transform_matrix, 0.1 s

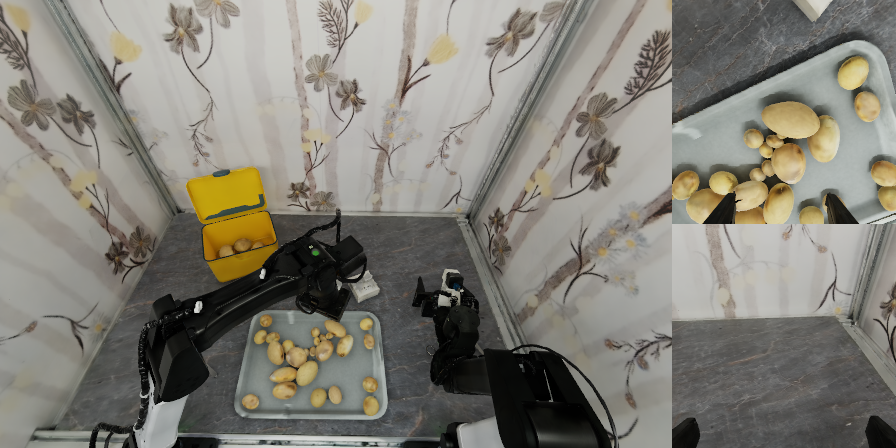R 366 -327 131, 98 -10 -15, -10 -100 1, 95. L 277 -33 149, 10 -9 -99, -42 -91 4, 52. Camera -44 -50 803, 68 0 -73, 1 -100 1
right matrix: 0.151 -0.097 0.984 0.366 -0.003 -0.995 -0.097 -0.327 0.989 0.012 -0.150 0.131; gripper: 0.095
left matrix: 0.903 -0.419 0.100 0.277 -0.411 -0.907 -0.090 -0.033 0.128 0.040 -0.991 0.149; gripper: 0.052

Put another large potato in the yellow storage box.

right matrix: 0.150 -0.097 0.984 0.366 -0.003 -0.995 -0.098 -0.327 0.989 0.012 -0.149 0.131
left matrix: 0.893 -0.446 0.055 0.257 -0.443 -0.895 -0.059 -0.043 0.075 0.029 -0.997 0.145; gripper: 0.051
